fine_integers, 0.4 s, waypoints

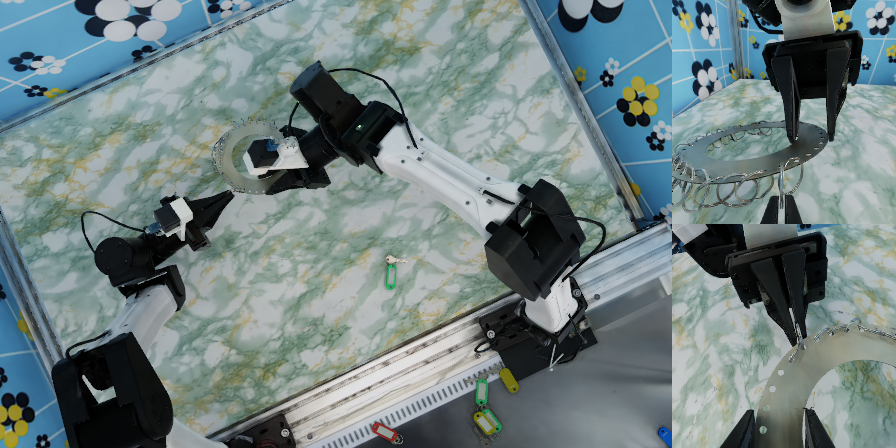R 420 34 117, -5 88 -48, 99 -2 -15, 27. L 431 115 103, 17 -99 0, -99 -17 0, 3. Camera 281 -23 815, 4 -2 -100, -42 -91 0
41956,3433,11704,-16163,-14565,-8026,2699,43091,11532,10255,13328,-11311,13329,301

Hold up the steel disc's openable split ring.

41889,3440,12193,-16255,-14676,-8096,0,43137,11464,10271,13412,-11330,13369,0
